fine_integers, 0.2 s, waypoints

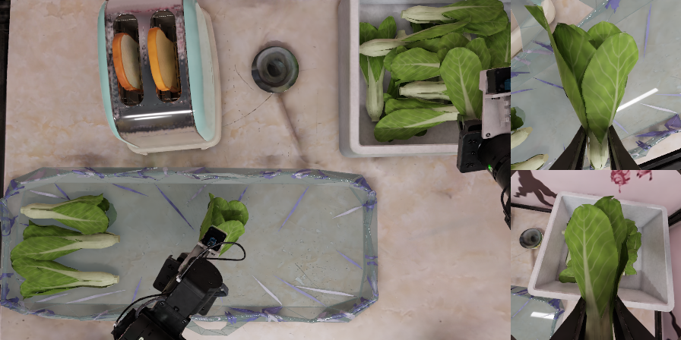R 473 -300 220, 59 6 -81, 15 -99 4, 30. L 234 132 91, 33 -15 -93, -50 -87 -3, 29. Camera 366 10 953, 4 3 -100, 0 -100 -3
47283,-29986,22048,-29656,-2426,-9735,3042,23406,13190,9095,29237,-7891,5602,2884

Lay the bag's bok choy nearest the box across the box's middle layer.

51870,-35773,20664,-29641,-2438,-9299,2471,24238,6179,8060,25677,-13319,5768,2406
